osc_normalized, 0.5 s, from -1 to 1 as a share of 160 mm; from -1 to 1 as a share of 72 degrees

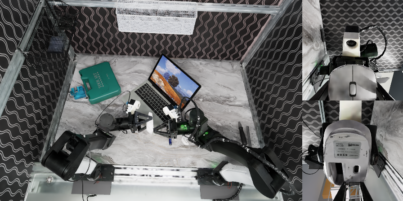R 162 12 207, -9 99 -12, 5 -11 -99, 21. L 203 42 212, 11 -99 10, 0 10 99, 57. Camera -110 44 989, 47 -1 -88, 3 -100 2

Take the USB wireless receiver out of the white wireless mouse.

[0.001, -0.003, 0.004, 0.000, 0.000, 0.000, 0.55, -0.001, -0.004, -0.011, 0.003, 0.006, 0.005, -0.02]
